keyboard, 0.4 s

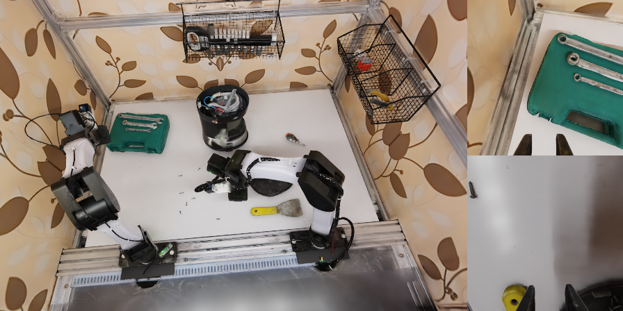R -3 892 364, -1 100 1, -1 -1 100, 25. L -523 782 573, -19 71 67, 97 1 26, 19. Camera 956, -2 86 52, 100 2 0

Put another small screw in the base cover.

R> a37 f5 s38 e3 L> x1
